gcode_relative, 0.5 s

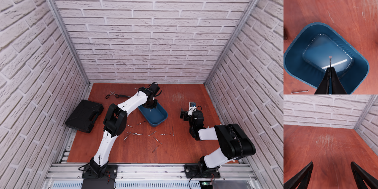R 386 -297 91, 93 -9 -36, -6 -99 10, 89. L 411 -16 98, 26 -21 -94, -29 -95 13, 2. Camera -115 71 882, 64 -1 -77, -1 -100 1

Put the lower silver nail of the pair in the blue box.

T2 G91 G1 X0.5 Y0.2 Z-0.2 A-0.1 B-0.1 C0.0 S0.0
